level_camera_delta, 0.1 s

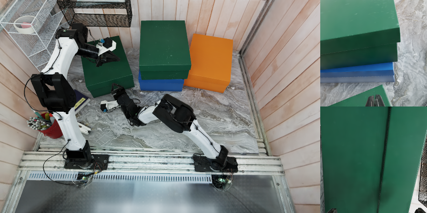R -233 782 543, -50 14 85, -12 -99 9, 78. L -203 616 607, 85 51 14, 2 22 -97, 0. Camera 860, 0 87 49, 100 0 0

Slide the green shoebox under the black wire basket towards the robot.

R491485518504505506501 L494497492500498504500
